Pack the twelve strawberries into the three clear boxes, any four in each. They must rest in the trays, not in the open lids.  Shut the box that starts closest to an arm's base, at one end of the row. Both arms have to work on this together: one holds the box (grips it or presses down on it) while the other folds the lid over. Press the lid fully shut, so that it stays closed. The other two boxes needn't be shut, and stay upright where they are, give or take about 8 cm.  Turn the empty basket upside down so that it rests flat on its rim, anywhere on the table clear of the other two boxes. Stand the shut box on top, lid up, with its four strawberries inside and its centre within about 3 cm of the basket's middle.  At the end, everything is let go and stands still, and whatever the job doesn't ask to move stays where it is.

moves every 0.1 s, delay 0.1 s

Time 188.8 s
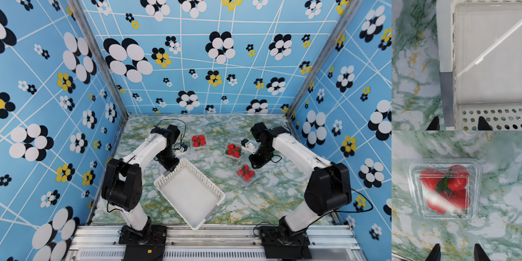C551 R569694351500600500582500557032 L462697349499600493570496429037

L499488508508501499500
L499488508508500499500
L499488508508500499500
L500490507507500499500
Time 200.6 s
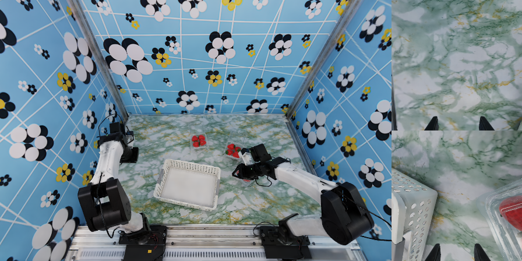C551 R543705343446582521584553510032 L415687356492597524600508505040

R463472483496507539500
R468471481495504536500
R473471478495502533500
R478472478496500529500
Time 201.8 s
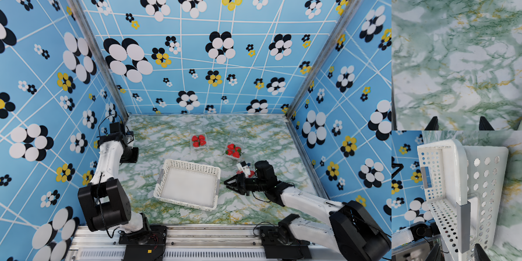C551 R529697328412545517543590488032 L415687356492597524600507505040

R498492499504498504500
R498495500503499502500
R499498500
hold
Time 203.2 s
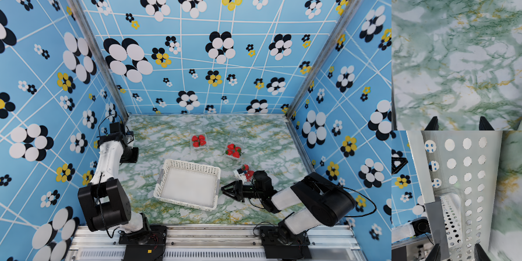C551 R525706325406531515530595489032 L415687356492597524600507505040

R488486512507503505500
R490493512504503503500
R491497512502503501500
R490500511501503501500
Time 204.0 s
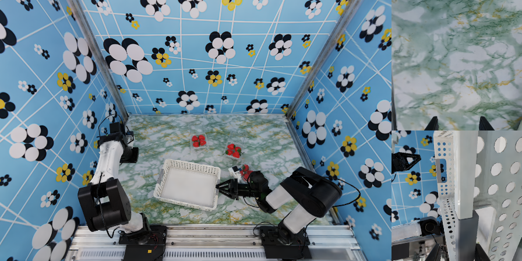C551 R519702326404524516524597495032 L415687356492597524600507505040

R498501508501503500491
R498501508501502500491
R498500507501502500482
R498501507500502500484
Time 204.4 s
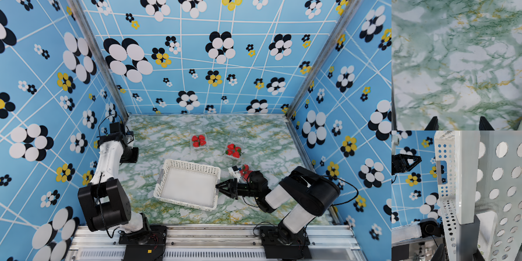C551 R519702327404524517524597495021 L415687356492597524600507505040

R498500506501502500487
R499499504501501500492
R499499502500501500493
R500500502500501500495
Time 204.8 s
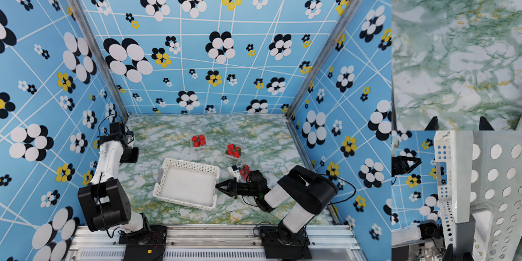C551 R518702328404524517524597496008 L415687356492597524600507505040

R500500501500500500495
hold
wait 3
R500488500500500502493
R501477500501500504493
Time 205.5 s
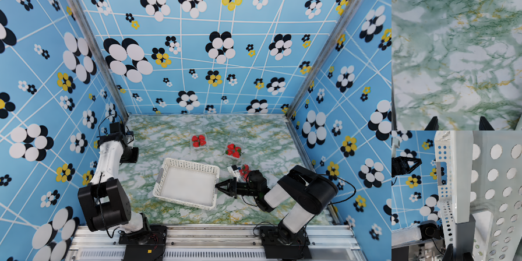C551 R518702328405524518524597496008 L415687356492597524600507505040

R501466500501500506493
R500459500502500508493
R501461498501499510494
R502465497500499510495
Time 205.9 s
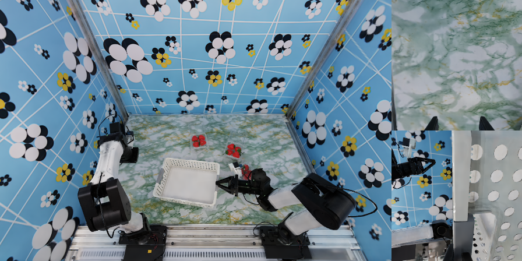C551 R518692329403517519517599498006 L415687356492597524600507505040

R504467497501498513500
R505462496503498517496
R505468495518497512496
R503476494533496505496
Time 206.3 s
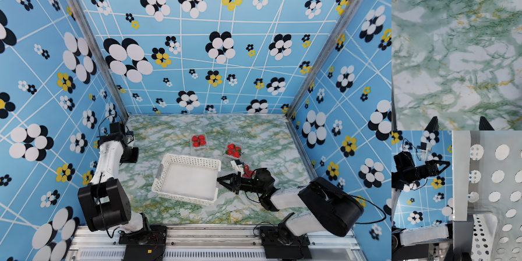C551 R519685329402508520508600496005 L415687356492597524600507505040

R502482494554496498496
R502486495570497493495
R502489495580497490496
R502490496586498488496
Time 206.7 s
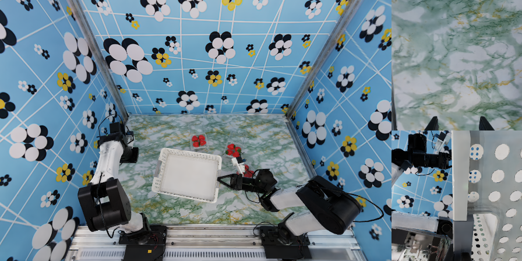C551 R519682329402504519511592538006 L415687356492597524600507505040

R503491496589498487496
R503491496591498487496
R503491496591498487496
R502491496592498487496
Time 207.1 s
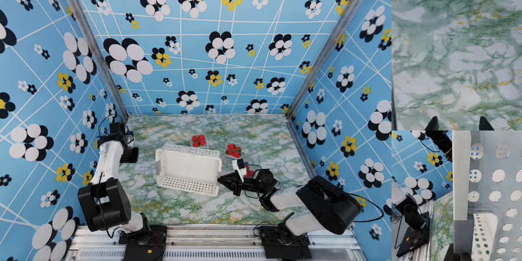C551 R519682329402504519519537591006 L415687356492597524600507505040

R502491495592498487495
R502491495592498487495
R502492495591498486495
R502493495590498486495
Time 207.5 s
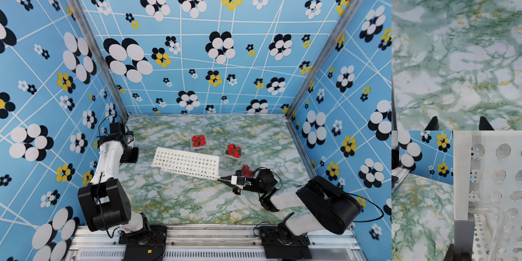C551 R519682329402503519516455588006 L415687356492597524600507505040

R502494495590498486495
R502493495590498486496
R502506496566498487496
R502519496542497488496
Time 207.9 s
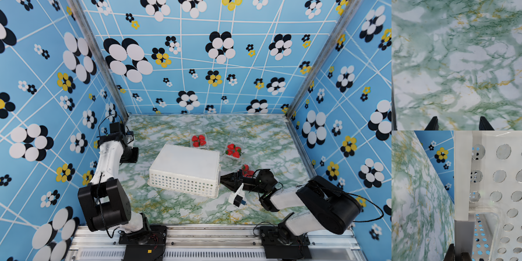C551 R519682329402503519502404528006 L415687356492597524600507505040

R502531496521498489495
R503537495511498489495
R503532495507498491495
R502524496507498493495
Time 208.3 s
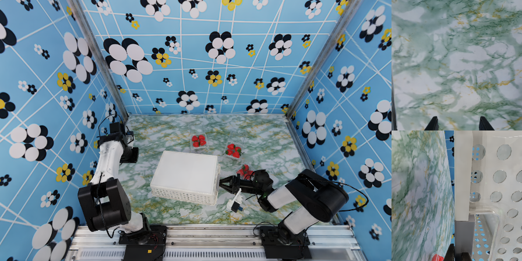C551 R519691328402512518489401509006 L415687356492597524600507505040

R501518497506499495495
R501509498506499498495
R501506498505499498495
R501504498505499499495
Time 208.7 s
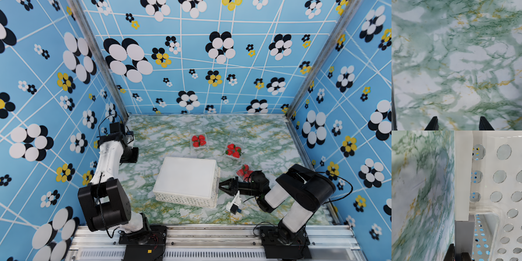C551 R520701328404521519480402508006 L415687356492597524600507505040

R501505498504499499495
R501507497503499498495
R500504497503498499496
R499503497504498499496
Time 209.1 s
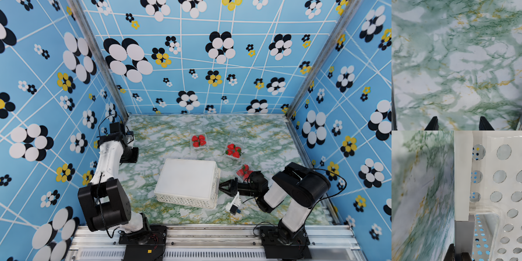C551 R520704329405524519477403508006 L415687356492597524600507505040

R499505497503498498496
R499504497502498499496
R499503497
R500502496
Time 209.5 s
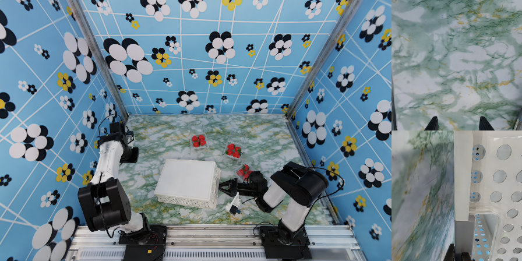C551 R520705329405524519476403504006 L415687356492597524600507505040

R500502495
R500502495
R500502495
R500502495
R500501495
R500501496
R501501497
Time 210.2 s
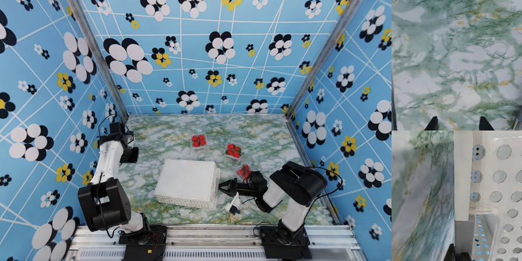C551 R520705329405524519476403504006 L415687356492597524600507505040

R501501497
R501501497
R501501497
R501501498
R500501498
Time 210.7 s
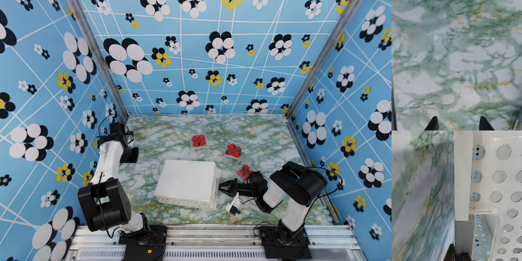C551 R520705328405524519476403504006 L415687356492597524600507505040

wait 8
R500507500499500498507
R500513500499500496500
R500518500499500494500
R501524500498500492500
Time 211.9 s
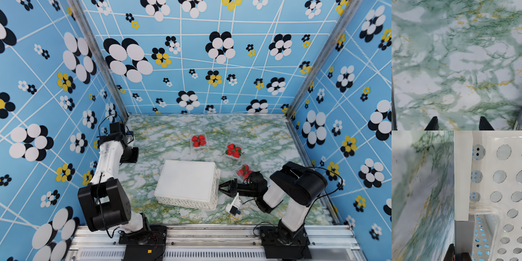C551 R520706328405525518475403504006 L415687356492597524600507505040

R501527501498501490500
R501530502497502487500
R502533503497502483500
R504535504496503479500
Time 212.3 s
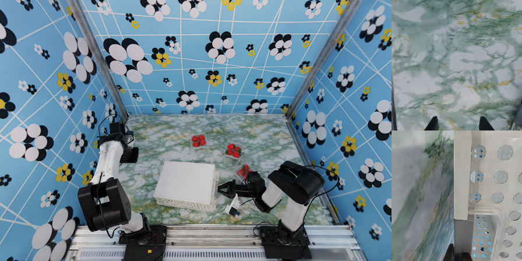C551 R519710327406530516470405504007 L415687356492597524600507505040

R506529504497504482507
R508526504497504485500
R509524504498504488514
R507519506499504491509
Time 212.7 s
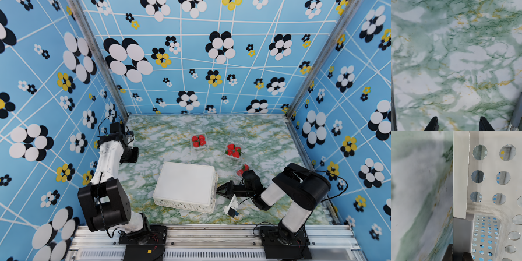C551 R518713326409539513462408506008 L415687356492597524600507505040

R504510507501504495500
R501504509503503498500
R500501509503503499500
R499500507503502500500
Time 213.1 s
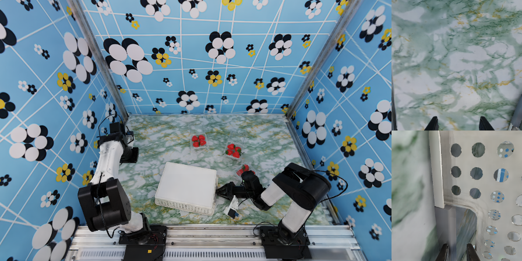C551 R520718326413546514455411510017 L415687356492597524600507505040

R499498506
R506494502
R513490499
R519483496
